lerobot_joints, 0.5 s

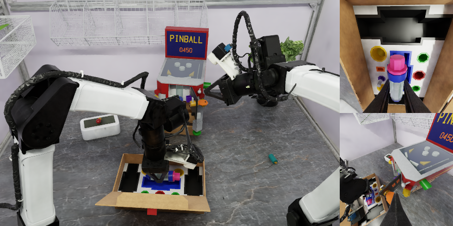R joints 15 73 61 -24 -39 -19, 327 -113 254, 46 76 -46, 83 -55 -10, 0. L joints -53 102 72 -54 0 44, 206 31 59, 4 -8 -100, -99 11 -5, 24. Camera -357 22 678, 81 -3 -58, -4 -100 0
{"right_j1.pos": 14.8, "right_j2.pos": 73.5, "right_j3.pos": 61.0, "right_j4.pos": -24.0, "right_j5.pos": -38.8, "right_j6.pos": -19.0, "right_grip.pos": 0, "left_j1.pos": -52.5, "left_j2.pos": 102.5, "left_j3.pos": 71.9, "left_j4.pos": -53.6, "left_j5.pos": 0.3, "left_j6.pos": 43.5, "left_grip.pos": 27}

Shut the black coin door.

{"right_j1.pos": 12.6, "right_j2.pos": 75.5, "right_j3.pos": 58.1, "right_j4.pos": -18.3, "right_j5.pos": -43.3, "right_j6.pos": -26.2, "right_grip.pos": 0, "left_j1.pos": -52.3, "left_j2.pos": 102.5, "left_j3.pos": 71.7, "left_j4.pos": -54.8, "left_j5.pos": 0.8, "left_j6.pos": 44.0, "left_grip.pos": 14}
